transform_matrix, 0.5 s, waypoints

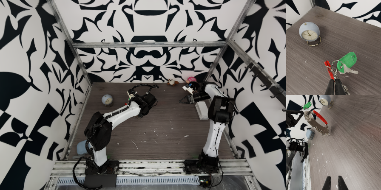R 408 -230 151, -1 92 -39, 56 -32 -76, 12. L 369 136 188, 67 47 -57, 54 -84 -6, 1. Camera -116 62 885, 62 -1 -78, -1 -100 1
right matrix: 0.827 0.563 -0.013 0.408 0.232 -0.320 0.919 -0.230 0.513 -0.762 -0.395 0.151; gripper: 0.012
left matrix: 0.509 0.536 0.673 0.369 0.270 -0.842 0.467 0.136 0.817 -0.056 -0.573 0.188; gripper: 0.001

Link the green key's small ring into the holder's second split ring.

right matrix: 0.827 0.562 -0.014 0.408 0.233 -0.320 0.918 -0.230 0.512 -0.763 -0.396 0.151
left matrix: 0.488 0.529 0.695 0.359 0.295 -0.848 0.439 0.134 0.822 -0.009 -0.570 0.184; gripper: 0.000
